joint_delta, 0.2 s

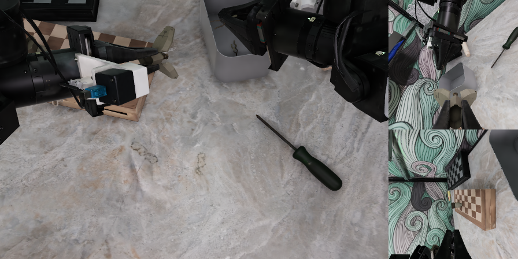R joints 19 99 64 11 -32 72, 440 -63 214, 57 75 -33, -12 -32 -94, 4. L joints -20 88 52 14 44 67, 356 48 226, 38 -89 -26, -66 -6 -75, 14. Camera 56 2 630, 44 -3 -90, -2 -100 2

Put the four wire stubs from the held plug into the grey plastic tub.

R512559635259641269496 L513505592284392335486
